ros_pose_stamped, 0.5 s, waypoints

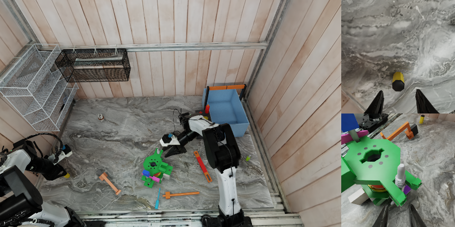R 307 -57 84, -35 78 -52, 91 41 1, 31. L 239 434 71, 20 -17 -97, -63 -78 0, 45. Camera -115 -96 903, 63 1 -78, -2 -100 -3
right_pose: {position: {x: 0.3073, y: -0.0565, z: 0.0841}, orientation: {x: -0.469, y: -0.735, z: -0.269, w: 0.409}}
right_gripper: {position: 0.0307}
left_pose: {position: {x: 0.2389, y: 0.4337, z: 0.0707}, orientation: {x: 0.934, y: -0.331, z: 0.125, w: 0.044}}
left_gripper: {position: 0.0446}

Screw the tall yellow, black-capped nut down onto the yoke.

right_pose: {position: {x: 0.3072, y: -0.0567, z: 0.0824}, orientation: {x: -0.470, y: -0.734, z: -0.267, w: 0.411}}
right_gripper: {position: 0.0310}
left_pose: {position: {x: 0.2369, y: 0.4369, z: 0.0327}, orientation: {x: 0.931, y: -0.344, z: 0.117, w: 0.044}}
left_gripper: {position: 0.0456}
